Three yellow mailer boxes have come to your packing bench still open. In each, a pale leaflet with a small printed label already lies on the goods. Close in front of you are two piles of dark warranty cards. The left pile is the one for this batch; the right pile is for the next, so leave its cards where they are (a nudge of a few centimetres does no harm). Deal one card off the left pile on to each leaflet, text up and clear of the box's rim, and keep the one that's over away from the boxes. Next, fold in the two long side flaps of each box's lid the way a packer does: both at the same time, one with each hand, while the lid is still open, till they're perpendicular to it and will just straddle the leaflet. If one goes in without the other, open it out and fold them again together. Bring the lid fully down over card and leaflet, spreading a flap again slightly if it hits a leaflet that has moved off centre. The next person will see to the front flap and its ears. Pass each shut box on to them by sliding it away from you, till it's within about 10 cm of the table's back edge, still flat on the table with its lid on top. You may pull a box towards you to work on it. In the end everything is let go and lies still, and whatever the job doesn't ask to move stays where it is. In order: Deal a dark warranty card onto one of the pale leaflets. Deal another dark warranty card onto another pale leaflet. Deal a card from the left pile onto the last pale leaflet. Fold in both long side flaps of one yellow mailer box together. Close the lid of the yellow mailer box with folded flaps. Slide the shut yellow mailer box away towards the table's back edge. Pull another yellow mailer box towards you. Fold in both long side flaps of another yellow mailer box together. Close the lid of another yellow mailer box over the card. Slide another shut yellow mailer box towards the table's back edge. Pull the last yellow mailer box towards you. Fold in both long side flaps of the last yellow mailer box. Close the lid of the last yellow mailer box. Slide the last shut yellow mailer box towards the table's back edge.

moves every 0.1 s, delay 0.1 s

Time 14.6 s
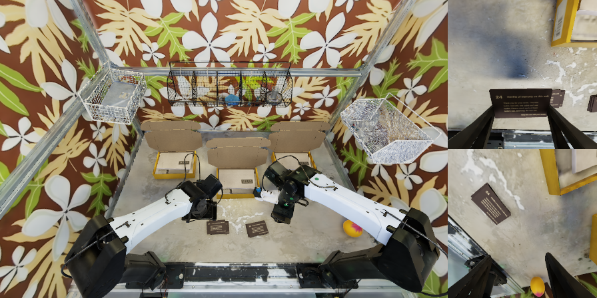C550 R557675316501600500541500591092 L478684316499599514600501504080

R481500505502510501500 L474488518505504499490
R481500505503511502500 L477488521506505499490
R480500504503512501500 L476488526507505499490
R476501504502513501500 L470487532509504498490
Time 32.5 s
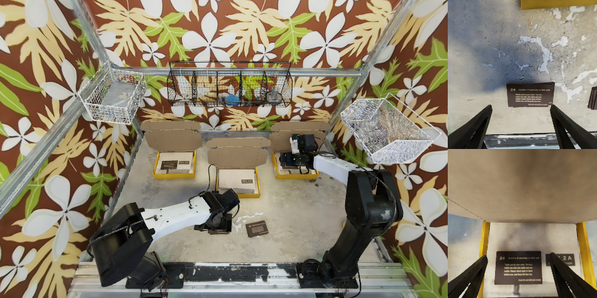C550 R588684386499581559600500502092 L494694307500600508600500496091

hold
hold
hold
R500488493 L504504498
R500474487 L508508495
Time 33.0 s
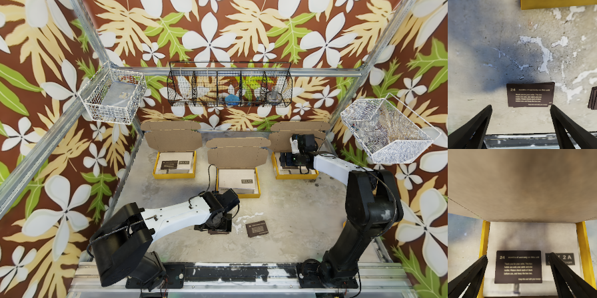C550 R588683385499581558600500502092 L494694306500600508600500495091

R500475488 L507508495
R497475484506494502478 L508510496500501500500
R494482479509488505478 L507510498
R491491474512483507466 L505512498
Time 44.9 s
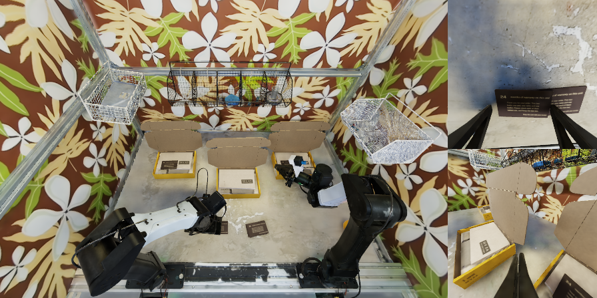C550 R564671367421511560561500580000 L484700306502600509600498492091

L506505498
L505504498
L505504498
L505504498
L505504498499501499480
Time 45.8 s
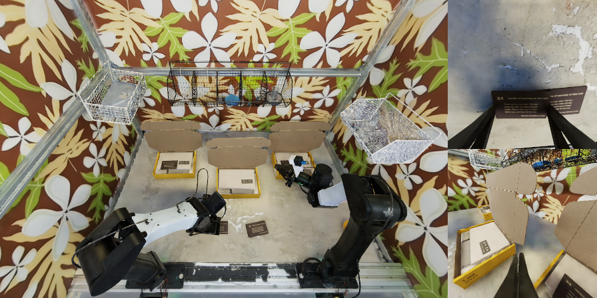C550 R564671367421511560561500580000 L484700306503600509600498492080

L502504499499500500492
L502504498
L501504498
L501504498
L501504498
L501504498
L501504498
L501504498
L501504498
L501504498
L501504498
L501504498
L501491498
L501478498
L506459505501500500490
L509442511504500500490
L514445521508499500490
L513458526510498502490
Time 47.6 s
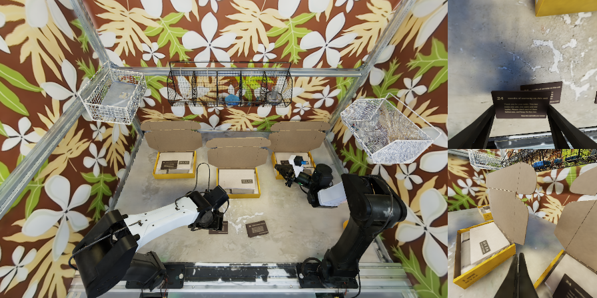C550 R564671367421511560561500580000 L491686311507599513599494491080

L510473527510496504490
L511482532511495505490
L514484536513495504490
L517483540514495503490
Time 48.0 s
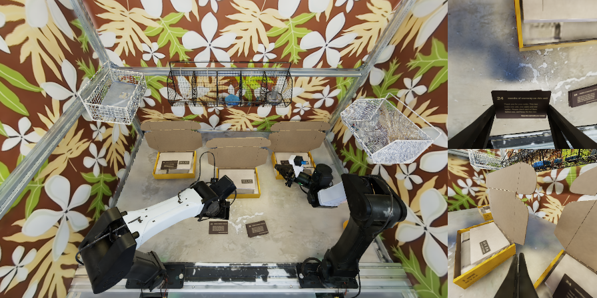C550 R564671367421511560561500580000 L495682320504598522600498493080

L520483544516495502490
L522483547517495501490
L522485546517495500490
L521486547517495500490
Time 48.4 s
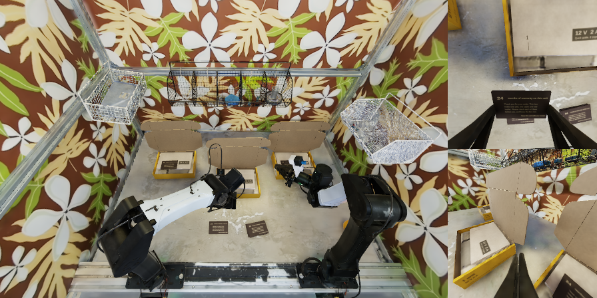C550 R564671367421511560561500580000 L502681332502594533600500495080

L521487549517495500490
L521488549517495499490
L521489551517495499490
L521490551517496499490
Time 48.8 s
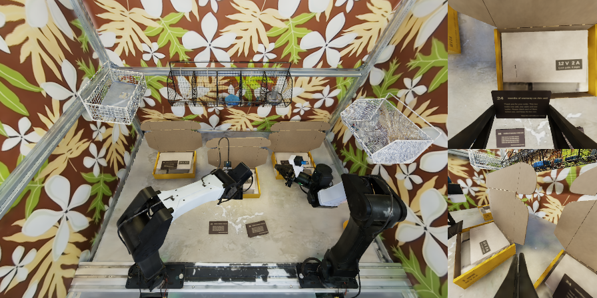C550 R564671367421511560561500580000 L508682342501591542600500498080

L516489544515496500490
L510495538513496500490
L505501533511496500490
L502506529509497500490
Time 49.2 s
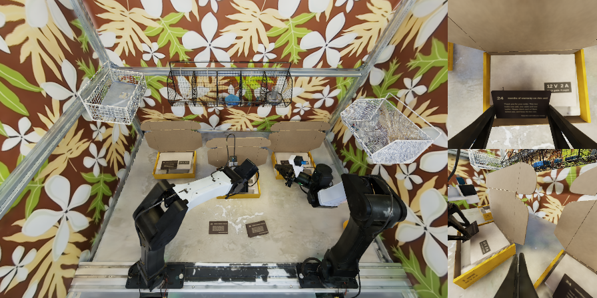C550 R564671367421511560561500580000 L513685352500586550600500499080

L500509526507497500490
L499502521506498500490
L499497516506498500490
L497497513505498500490
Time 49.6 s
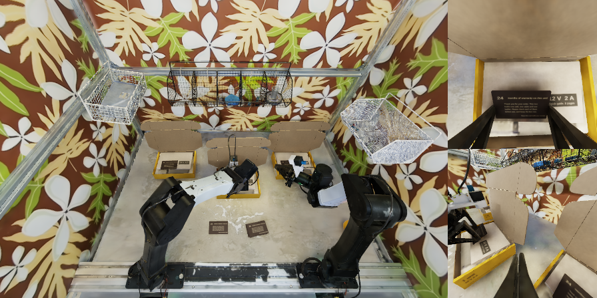C550 R564671367421511560561500580000 L514687355501585552600499499080

L496497512504497501490
L496497511504497501514
L495497509503498501513
L496497508503498501510
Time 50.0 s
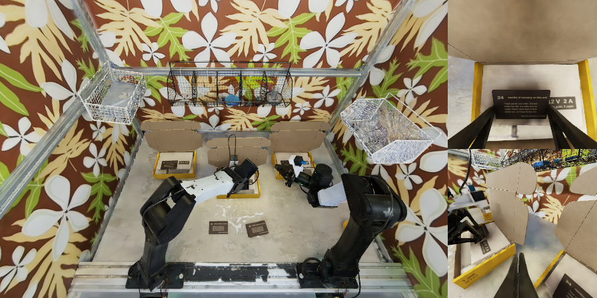C550 R564671367421511560561500580000 L514688357500584554600500500091

L498495506
L500495503
L501496501
L502484495
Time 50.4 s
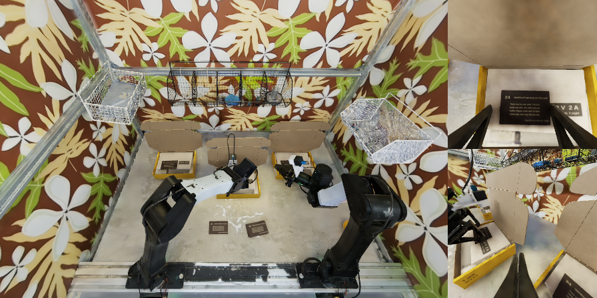C550 R564671367421511560561500580000 L513687358499583555600501501091

L502471490
L494464489505505497482
L485458491511510494482
L479465495515515492469
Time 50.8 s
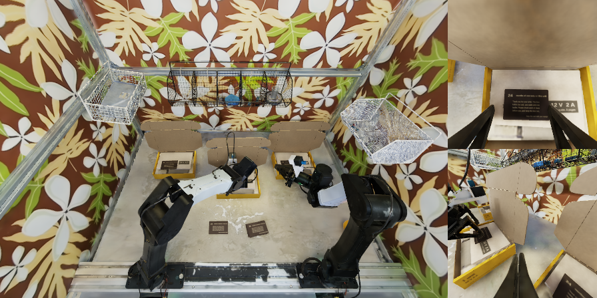C550 R564671367421511560561500580000 L511682356501582558600500499074

L480476502517518491479
L483485510518519490470
L488487512519521489480
L492482512521523487474
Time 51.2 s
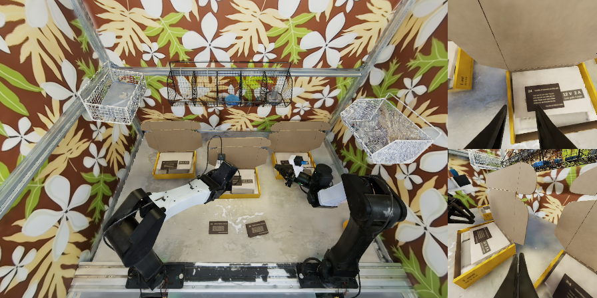C550 R564671367421511560561500580000 L499681356512574567599497485035

L495476513523524486484
L496472513524525486481
L497471512525526486489
L496471510525527487492
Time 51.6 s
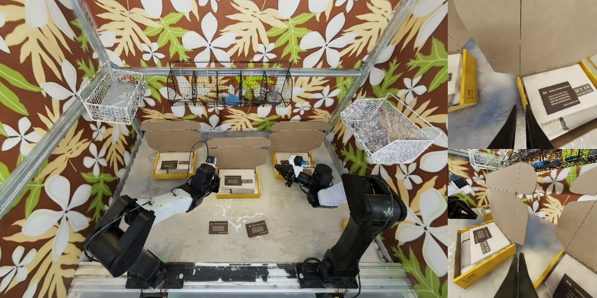C550 R564671367421511560561500580000 L489681360531559574594492467007

L496470508526527487500
L497469506526528487494
L498471504526529488500
L498477501525529489500
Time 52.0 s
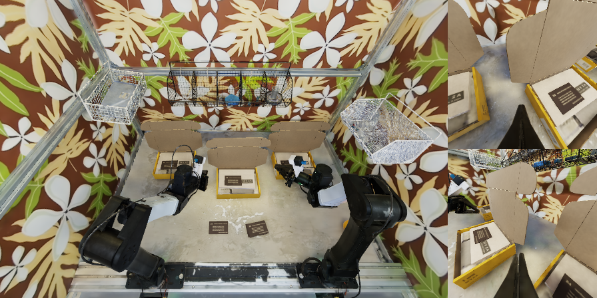C550 R564671367421511560561500580000 L481677365549541577586490450000

L499480497523528491500
L504480494520525492500
L506478492518522493500
L507480491516520494500
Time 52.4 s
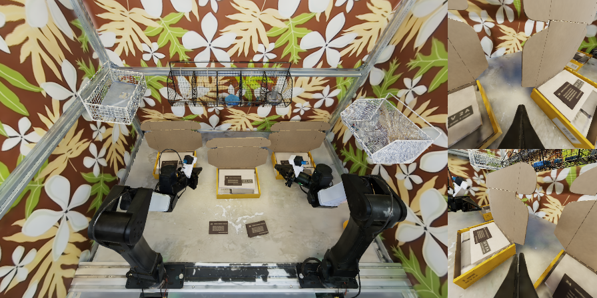C550 R564671367421511560561500580000 L477676367563527573577493436000

L505483491514517495500
L504486492513516496500
L505486493511514496500
L503486494511513496500
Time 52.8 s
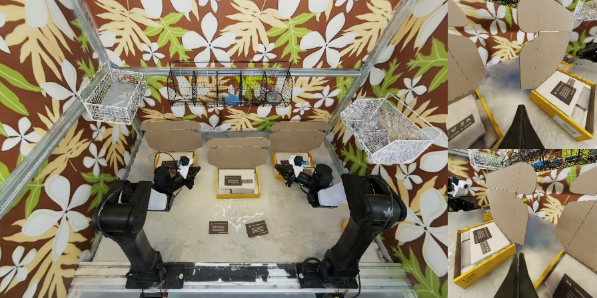C550 R564671367421511560561500580000 L475675367569520570572495430000

L502486495511513497500
L502487495510512497500
L505488494508510498500
L507489493506509498500
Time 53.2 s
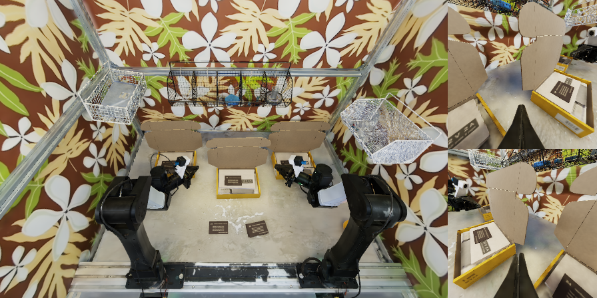C550 R563671367421511560561500580000 L474674367573514567568498426000

L508490493505507499500
L507492493504506499500
L506493494503506499500
L506494494503506499500
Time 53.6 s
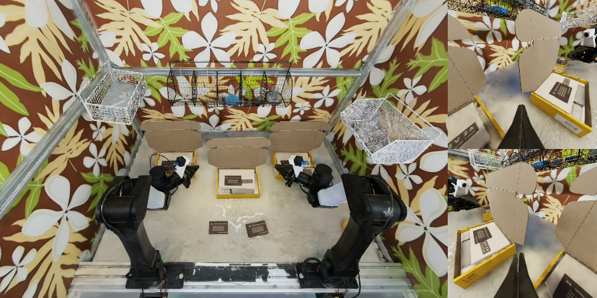C550 R563671367421511560561500580000 L474673367575512565566499425000

L505495495502505499500
L503496496502503499500
L502498498
hold
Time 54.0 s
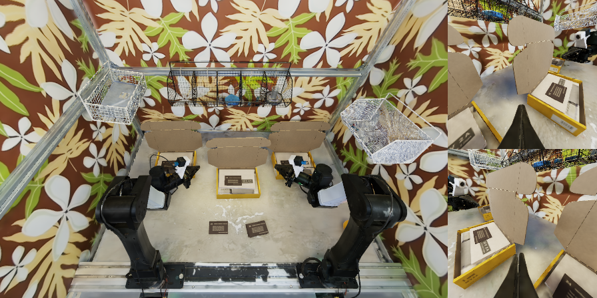C550 R563671367421511560561500580000 L476671366578510562562501422000

hold
L499502500
L500502500
L500502500
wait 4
R500500511 L502502510499499500500
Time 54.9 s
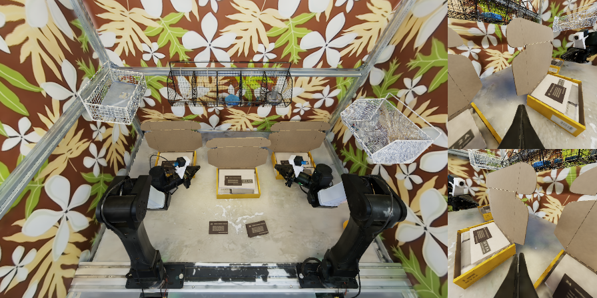C550 R563671367421511560561500580000 L476671366578509562562501422000

R501501521501499500500 L504503521499498500500
R497502533 L506504535
R494503539 L507504542
R493502527 L507504530
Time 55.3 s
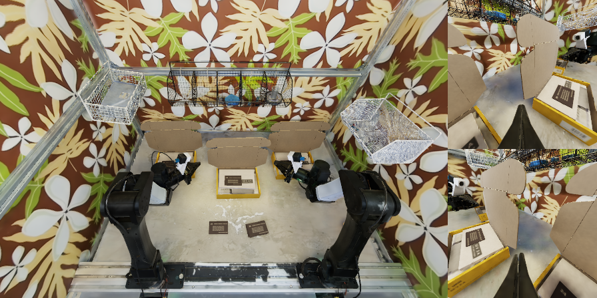C550 R563672375420510560560499580000 L476672375577509563564502423000

R488502524 L511505527
R484503524 L517505526
R476503523 L526504524
R472503517 L530504517
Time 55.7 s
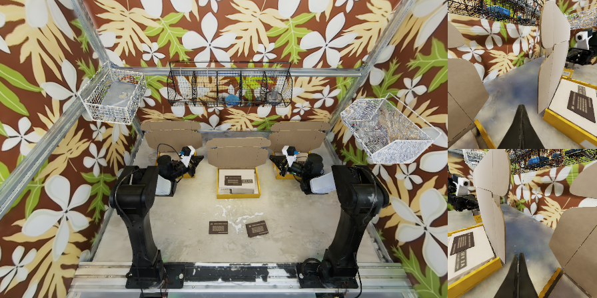C550 R557673383419510558558498581000 L481673384577509563563502423000

R478501501 L525503499
R486499491 L518502488
R496497483499503501500 L508500479
R499492475 L503495472
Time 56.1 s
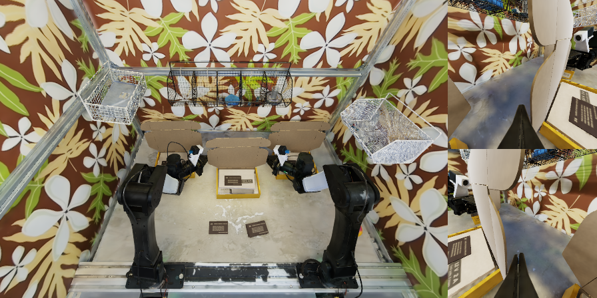C550 R552678379420514559560502580000 L487678380576513563564497423000

R498482475503501501500 L505484472504499500500
R498475477506500502500 L507477474506500500500
R495476480507500502500 L509477478507500499500
R494480483506500502500 L509480481506500499500
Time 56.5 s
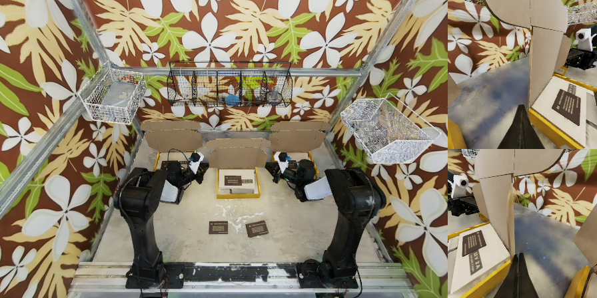C550 R551676372420515559560503580000 L488677372576514563564497423000

R494482489505500501500 L508483488505500499500
R494482493505500501500 L509484491505499499500
R494482495506501501500 L510483494505499500500
R493484495505501501500 L511484493505500500500
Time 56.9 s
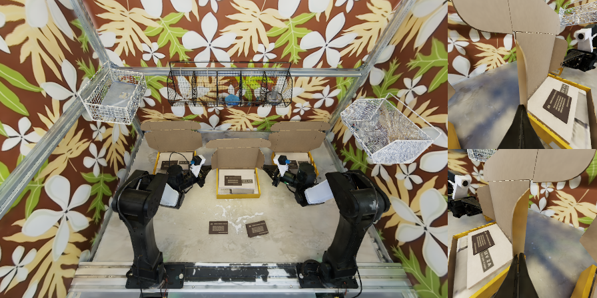C550 R549675368420514559559502580000 L491676369576513563564498423000

R494485496505501502500 L508484495505500499500
R494484498505500502500 L507486496504500499500
R493484499505501502500 L508487497504499499500
R494484499504500502500 L509487497504500500500
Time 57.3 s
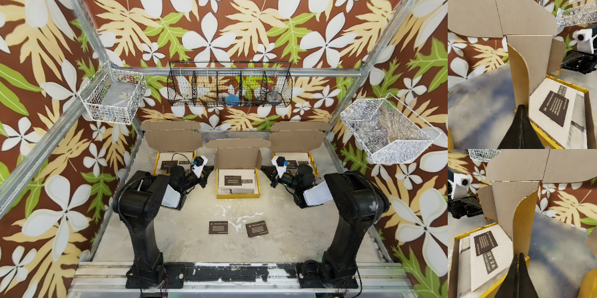C550 R547675367420514558559502581000 L493675368576513564564498423000

R494485500504500502500 L508487497504500500500
R496485501504501501500 L506487498504500499500
R497485501504501501500 L505487499504500499500
R498485501504501501500 L504487499504500499500
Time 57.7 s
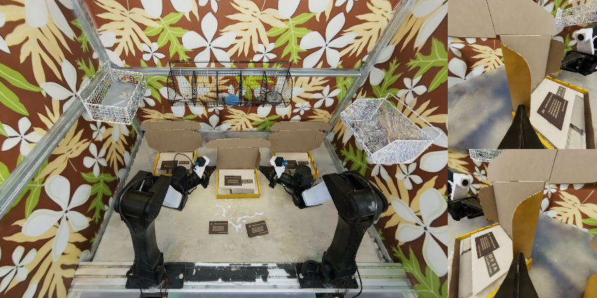C550 R545675367420514558559502581000 L495675368576513563564498423000

R500485501504501502500 L503487499504500500500
R500486501504500502500 L503487499504500500500
R500486501504500502500 L503488499504500500500
R500487501504500501500 L502489499503500500500
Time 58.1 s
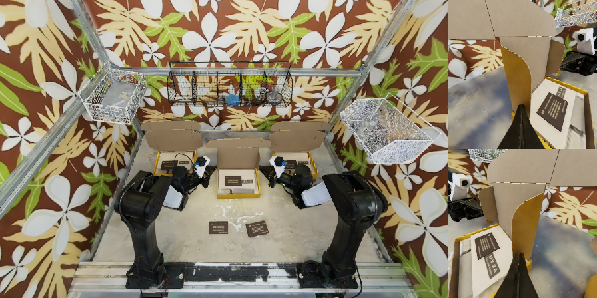C550 R545673367420513559559501580000 L495673368576512564564499423000

R500490500503500501500 L501492499
R500494500 L500496499
hold
L500503499
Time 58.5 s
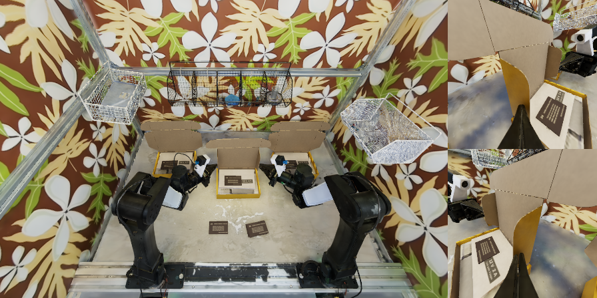C550 R545671367420511559559500580000 L495671368576510564564500423000

L500503499
L500503499
L500503499
L500503500
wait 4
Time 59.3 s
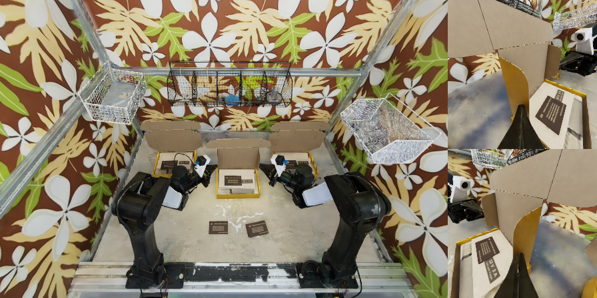C550 R545671367420511559559500580000 L495672367576511564564500423000

hold
R507502496 L491501496
R515502492 L482501492
R511501486501500496514 L483499496497502497500
R503496482504500492506 L487492504495504494500
R493493473506499486505 L494487511490507489500
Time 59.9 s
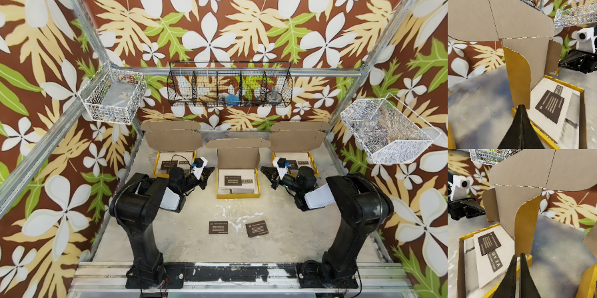C550 R547671362421514559560498580006 L491673366577512563563496423000

R488497467506500481500 L498485515485509486500
R486504462504501478506 L498487517481510484500
R488510462503503475505 L498493516478511483500
R491515463501504474506 L498499515475512483500
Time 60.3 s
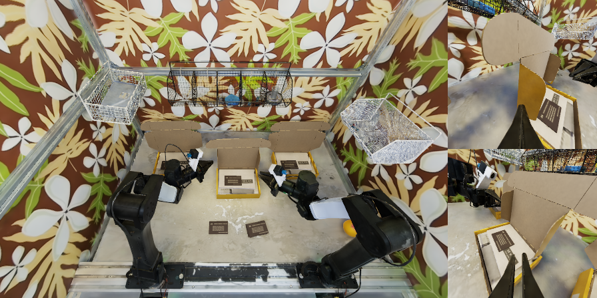C550 R540667348422522559556481581011 L491666373583508555555478420000

R493518464500505473500 L498504514473513483500
R495520466501506472506 L498503514472513483500
R496522466501506471500 L497500514473513483500
R498524470502507471506 L497499514473512483500
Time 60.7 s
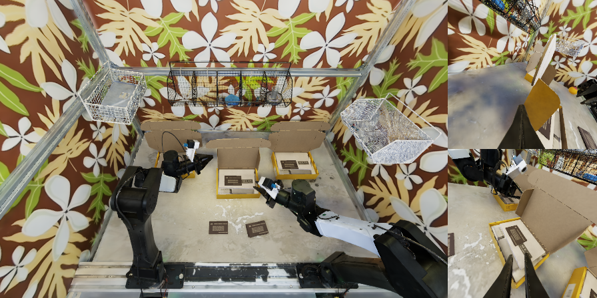C550 R534667335428535560549465579018 L491665378590505544541452422000

R500525475504507472500 L496499514473512483500
R502525481507508473506 L500499513475511484500
R503523485509508473505 L504498512478511486500
R503519490513508475506 L519498507485508490500
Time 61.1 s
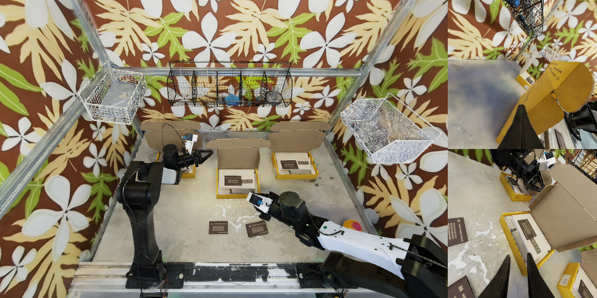C550 R529672326438546564540448576025 L491664383594500535526431433000

R502516495515507477500 L531498502491505494500
R501515499516507478506 L528500484495507497500
R500513500517506480500 L520501471497509498500
R501505503514505486500 L505502475498506499500
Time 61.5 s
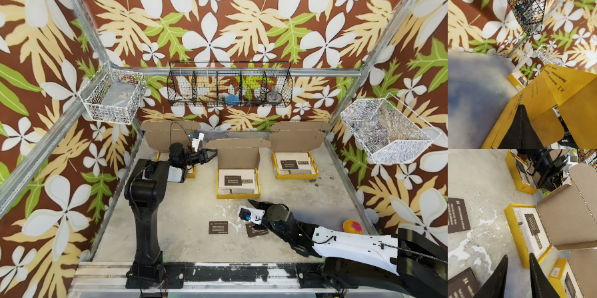C550 R528677322448549570529433569032 L500665379596499529519426435000

R500501504515505488500 L500503468499509500500
R498500503515504488500 L500500463502513501500
R496502501513503489500 L500500463503514501500
R496502501514503488507 L500506461504513503500
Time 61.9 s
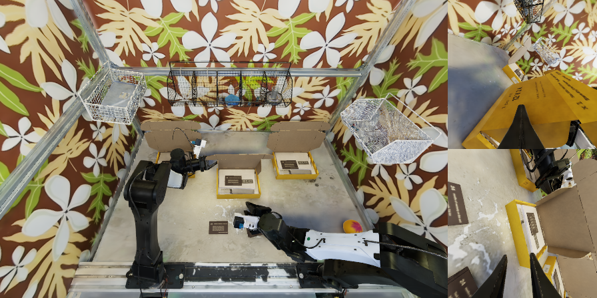C550 R526680321455547576520423560032 L500669370598501521515423438000

R495500501515503488507 L500511460504511504500
R494499501514503490500 L500512464504509505500
R493498501514503489500 L500519469502507508500
R492496502515503490500 L501523474501505511500
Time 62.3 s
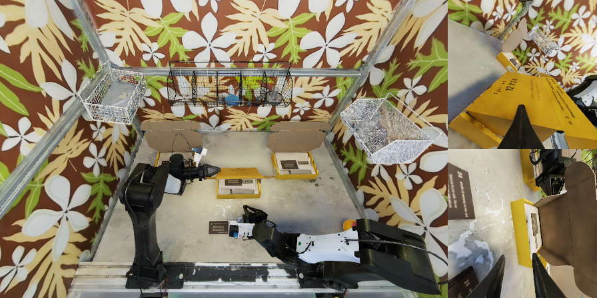C550 R525683319460544581510415551038 L500673360599506514514425435000

R491495501514503491500 L501524476500504511500
R492497504514503493506 L501526480499502512500
R493498506514504495506 L500528485498499512500
R493499507513503496500 L500526488497498512500
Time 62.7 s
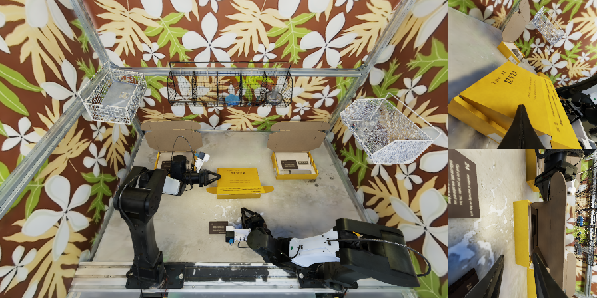C550 R523686318465538586499408540044 L500680354597518513522427435000

R494497506511503497500 L499521491497498510500
R494494506510502500500 L499516494498498508500
R495494506508502501500 L499513495499498506500
R496498506507502501500 L499511496499498505500
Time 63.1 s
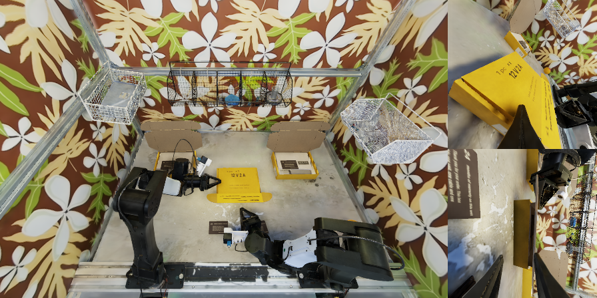C550 R522687319466533588498406534044 L500685353596526514529428437000

R497499506506502501500 L499510496499498505500
R498501505506502501500 L500509497499498504500
R499500505505502501500 L499508497499498504500
R500498504504502501500 L499508497498498503500
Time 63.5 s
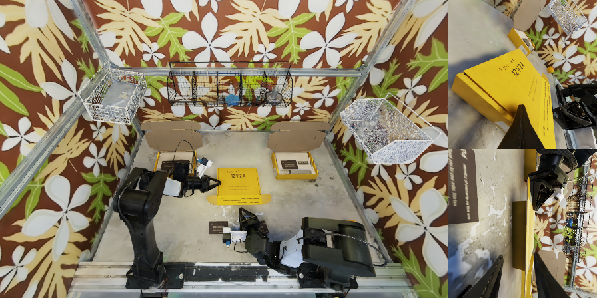C550 R521688319466529589498405530044 L500686353595529516532429437000

R500497504503502501500 L499508497498499503500
R501498503502502500500 L499508497498499502500
R502500503 L499508497498499502500
R503501503 L499508497497499502500
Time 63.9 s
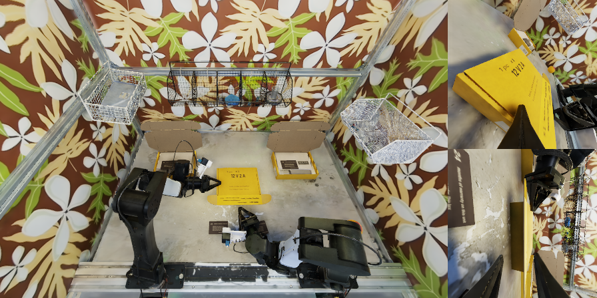C550 R521687320466527590500404529044 L500686353594529516532430436000

R502501502 L499508497497499502500
R501501502 L500507496497499502500
L500507497497499502500
L500506497497499501500
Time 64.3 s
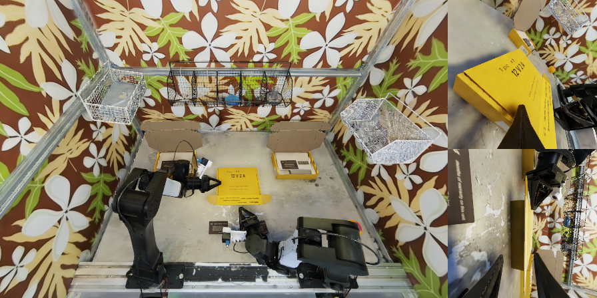C550 R521688320467527591499404528044 L500686353594529517533431436000

L500506497497500501500
L500506497497500501500
L500506497497500501500
L500506497497500501500
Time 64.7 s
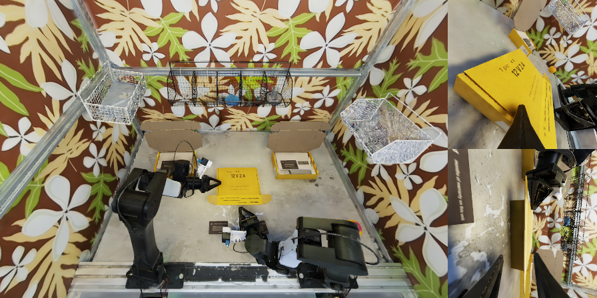C550 R521687320467527591499404528044 L500686353594529517533431436000

L500506497497500501500
L500506497497500501500
L499506497497500501500
L500506497
L500506497497500501500
R500500510 L498499497499501503500
R500500519 L497493497500503505500
R499500530501500500500 L493484497502506509500
R496500534 L490475498504508511500
